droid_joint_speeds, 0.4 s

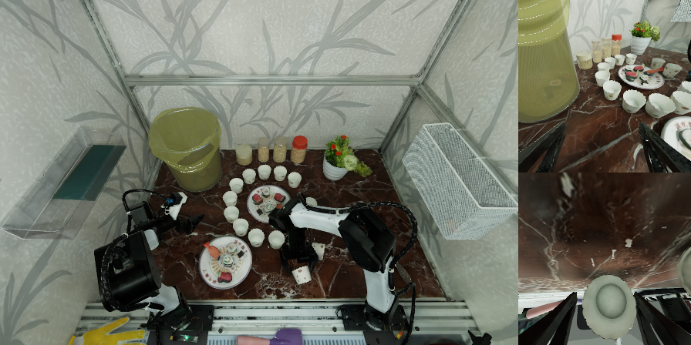R joints 48 116 77 -77 -17 37, 136 -81 33, -51 -12 -85, 13 -99 7, 74. L joints 28 87 30 15 63 39, 338 305 108, 69 -65 -31, -68 -73 0, 93. Camera -115 56 875, 63 0 -77, 0 -100 0

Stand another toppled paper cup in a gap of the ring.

[0.00, 0.02, 0.02, -0.02, 0.00, -0.01, 0.26, 0.00, 0.00, 0.00, -0.01, 0.00, 0.00, 0.00]
